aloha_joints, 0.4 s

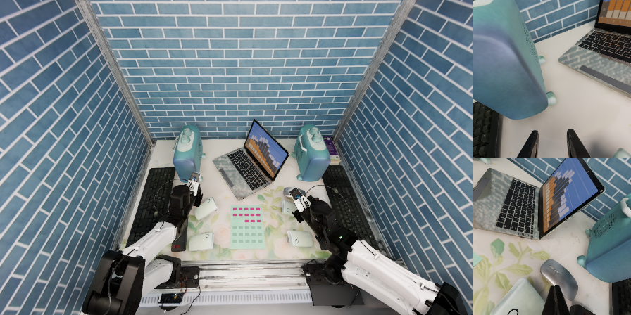R joints 36 39 17 -2 20 -19, 258 -193 156, 90 21 -39, 38 -82 43, 0. L joints -14 64 20 19 -6 12, 336 239 135, 90 -12 -42, -24 -94 -24, 26. Camera -129 64 884, 64 -1 -77, -2 -100 0
[-0.240, 1.111, 0.349, 0.335, -0.104, 0.213, 0.28, 0.620, 0.680, 0.289, -0.040, 0.343, -0.331, 0.00]

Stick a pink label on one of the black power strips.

[-0.405, 1.147, 0.601, -0.166, -0.084, 0.372, 0.27, 0.920, 0.933, 0.455, -0.268, 0.528, -0.310, 0.01]
